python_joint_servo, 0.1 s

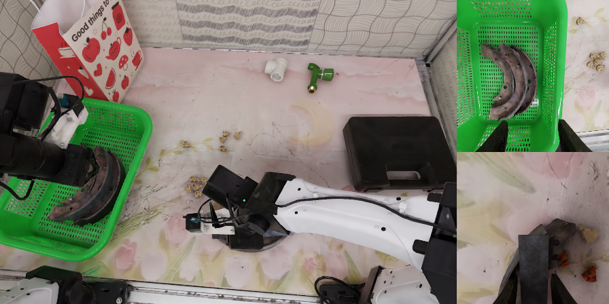R joints 59 93 53 -39 -7 -33, 139 -27 46, -1 23 -97, 100 5 0, 34. L joints -10 64 66 -73 -1 2, 226 269 201, 30 -6 -95, -20 -98 0, 53. Camera -3 -23 711, 45 2 -89, 1 -100 -2
right.servo_j([1.033, 1.616, 0.920, -0.672, -0.118, -0.575])
right.gripper.move(0.034)
left.servo_j([-0.167, 1.122, 1.156, -1.278, -0.014, 0.031])
left.gripper.move(0.053)

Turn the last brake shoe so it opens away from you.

right.servo_j([1.034, 1.594, 0.936, -0.734, -0.114, -0.574])
right.gripper.move(0.042)
left.gripper.move(0.054)
